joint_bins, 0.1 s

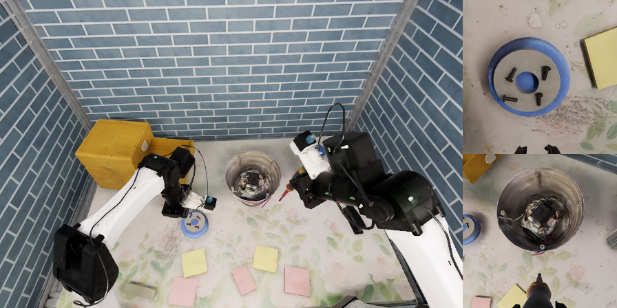R joints 27 73 105 -77 0 0, 262 -174 374, 61 32 -72, 45 -89 -1, 22. L joints -27 105 96 -78 5 74, 309 136 148, -1 -10 -100, -98 18 -1, 16. Camera -57 -2 861, 65 -2 -76, -5 -100 -1

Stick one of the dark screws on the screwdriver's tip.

128 128 128 128 128 128 0 127 129 127 128 126 127 43
